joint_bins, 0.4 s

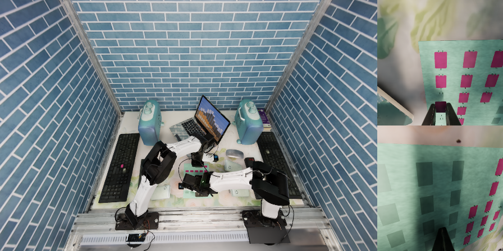R joints 71 105 58 -33 22 -21, 172 -5 15, 42 2 -91, 91 0 42, 0. L joints -46 125 95 -61 0 44, 283 6 30, 0 1 -100, -100 2 0, 11. Camera -129 64 884, 64 -1 -77, -2 -100 0

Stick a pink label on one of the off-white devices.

128 125 130 126 133 127 2 140 90 95 128 142 112 0
